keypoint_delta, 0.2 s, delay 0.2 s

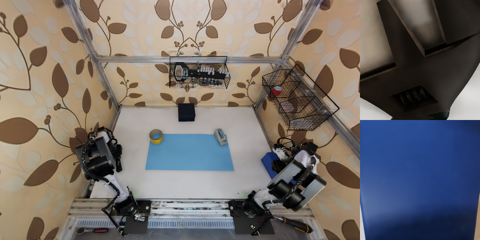R 554 802 329, 10 97 21, 98 -14 14, 67. L -395 862 418, -1 100 2, 94 0 33, 28. Camera 881, 0 76 64, 100 0 0

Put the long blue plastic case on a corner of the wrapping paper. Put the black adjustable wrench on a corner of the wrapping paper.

R497483498535495498456509486 L502485498476499483529499502
